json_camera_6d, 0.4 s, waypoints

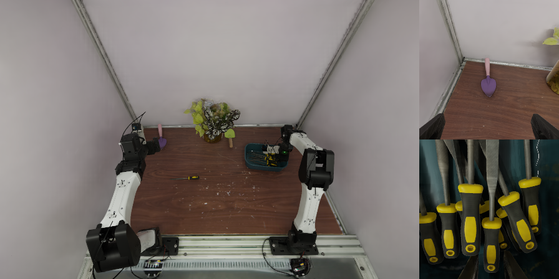R 417 118 1025, 5 57 82, 35 -78 52, 29. L -307 6 818, -12 -39 91, 99 -13 8, 93. Camera 897, -2 -65 -76
{"right": {"position": [0.417, 0.118, 1.025], "rotation": [-0.936, -0.261, 0.237, 0.350, -0.778, 0.522], "gripper": 0.029}, "left": {"position": [-0.307, 0.006, 0.818], "rotation": [-0.085, -0.910, -0.405, 0.989, -0.128, 0.079], "gripper": 0.093}}

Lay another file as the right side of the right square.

{"right": {"position": [0.417, 0.118, 1.024], "rotation": [-0.936, -0.254, 0.245, 0.347, -0.785, 0.513], "gripper": 0.028}, "left": {"position": [-0.307, 0.006, 0.818], "rotation": [-0.085, -0.911, -0.403, 0.989, -0.128, 0.079], "gripper": 0.093}}
